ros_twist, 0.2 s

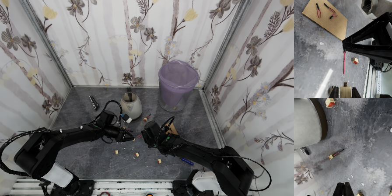R 255 -52 114, 54 43 -72, -64 -34 -69, 5. L 233 19 114, -6 -88 -48, -64 -33 69, 14. Camera -114 -52 864, 65 -2 -76, 0 -100 2

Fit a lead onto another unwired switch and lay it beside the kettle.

right_twist: {linear: {x: -0.008, y: 0.012, z: 0.000}, angular: {x: 0.00, y: -0.02, z: 0.06}}
right_gripper: {position: 0.000}
left_twist: {linear: {x: 0.003, y: 0.004, z: -0.001}, angular: {x: 0.01, y: 0.00, z: 0.03}}
left_gripper: {position: 0.000}
